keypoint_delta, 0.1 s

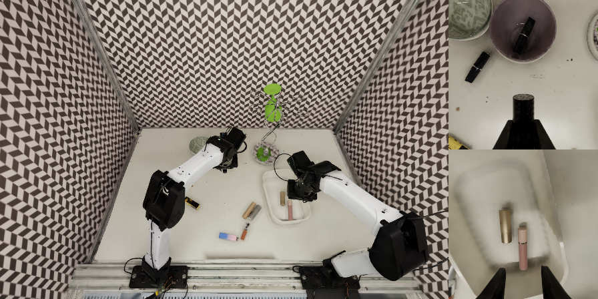R 286 765 381, 4 98 19, 99 -1 -16, 40. L 0 743 522, -2 91 42, 100 -1 5, 19. Camera 877, 0 78 63, 100 0 0

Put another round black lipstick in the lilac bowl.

R500500500504500499496500501 L489481538495498500533497508
